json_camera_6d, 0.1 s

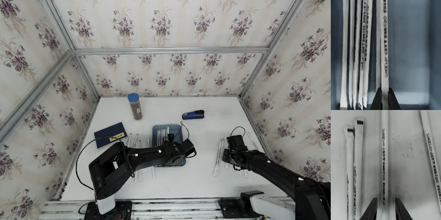R 356 268 778, 16 31 94, 93 28 -25, 24. L 24 257 766, -5 29 96, 100 -1 5, 7. Camera 789, 0 -65 -76
{"right": {"position": [0.356, 0.268, 0.778], "rotation": [0.342, -0.908, 0.244, 0.926, 0.280, -0.255], "gripper": 0.024}, "left": {"position": [0.024, 0.257, 0.766], "rotation": [-0.021, -0.957, 0.290, 0.998, -0.005, 0.055], "gripper": 0.007}}

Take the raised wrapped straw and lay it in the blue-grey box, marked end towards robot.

{"right": {"position": [0.355, 0.271, 0.785], "rotation": [0.338, -0.911, 0.237, 0.928, 0.280, -0.247], "gripper": 0.024}, "left": {"position": [0.025, 0.265, 0.780], "rotation": [-0.030, -0.960, 0.279, 0.999, -0.021, 0.034], "gripper": 0.005}}
